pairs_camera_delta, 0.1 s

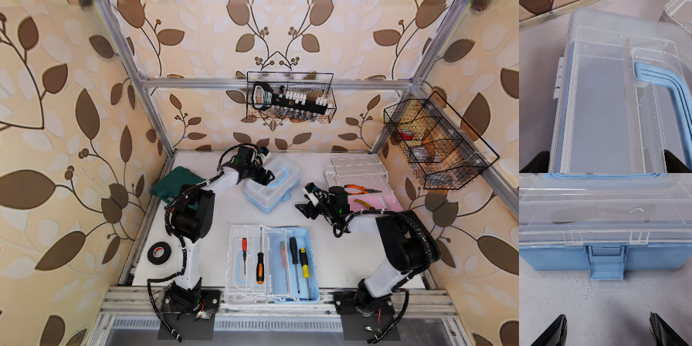R 188 125 944, -64 -15 75, 68 -56 47, 62. L 29 5 981, 61 8 79, 72 37 -59, 80. Camera 882, 0 -64 -77

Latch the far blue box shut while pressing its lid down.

R: position x=-5 y=+3 z=+10 rotation rx=+1.3 ry=-1.2 rz=+1.0 grip=+1 | L: position x=-9 y=+23 z=+16 rotation rx=-3.9 ry=-3.2 rz=+1.1 grip=-16
